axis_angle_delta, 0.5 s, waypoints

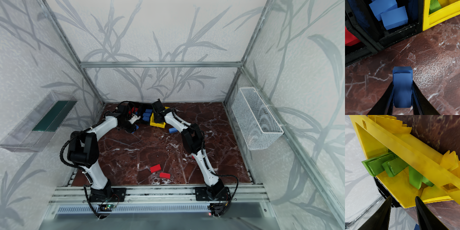R 516 52 87, 54 34 -77, -78 -13 -61, 43. L 408 214 80, 30 -19 -94, -60 -80 -3, 31. Camera -119 -69 881, 63 -1 -77, -1 -100 0

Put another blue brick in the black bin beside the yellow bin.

right position: -0.4 -7.0 9.5; rotation: -0.70 -0.36 0.62 31.6; gripper: 5.6
left position: 13.9 -5.4 5.1; rotation: 0.21 -0.51 -0.83 46.2; gripper: 0.7
